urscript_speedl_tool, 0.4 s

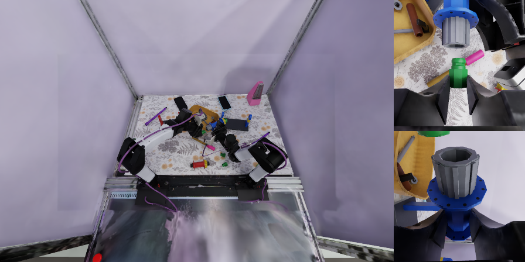R 121 799 524, -49 5 87, -3 -100 4, 34. L 7 807 461, 74 63 25, 44 -17 -88, 27. Camera 958, -2 86 51, 100 2 0

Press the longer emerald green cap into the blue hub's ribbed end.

speedl(in_tool([0.000, 0.000, 0.000, 0.00, 0.00, 0.00]), a=5) # right
rq_move(255) # right
speedl(in_tool([0.006, 0.000, 0.006, 0.00, 0.00, 0.00]), a=5) # left
rq_move(255) # left
